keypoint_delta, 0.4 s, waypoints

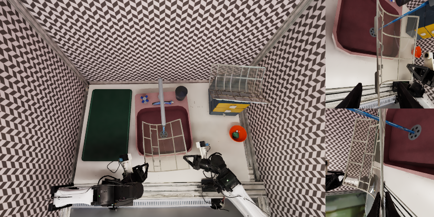R 121 964 66, -88 35 32, 41 90 14, 5. L -103 883 19, 43 70 58, 78 -61 17, 51. Camera 1150, 0 94 35, 100 0 0

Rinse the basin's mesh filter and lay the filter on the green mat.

R500500500502504501498495500 L499502500501499501493503499
